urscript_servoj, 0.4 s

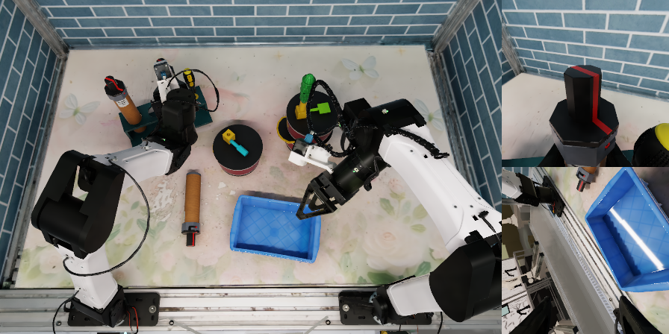R joints 18 93 78 -92 -46 -28, 181 -119 195, -42 63 -65, 44 -49 -75, 63. L joints -23 116 63 36 -41 -12, 522 197 131, 92 31 -24, 32 -95 0, 37. Camera 10 -12 845, 37 1 -93, 0 -100 -1
servoj([0.3117, 1.6174, 1.3652, -1.6081, -0.8030, -0.4940]) # right
rq_move(86) # right
servoj([-0.4059, 2.0289, 1.1007, 0.6203, -0.7161, -0.2078]) # left
rq_move(155) # left

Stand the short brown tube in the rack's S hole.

servoj([0.3108, 1.6154, 1.3686, -1.6407, -0.8027, -0.4949]) # right
rq_move(85) # right
servoj([-0.4110, 2.0626, 1.0676, 0.7378, -0.7209, -0.1687]) # left
rq_move(184) # left
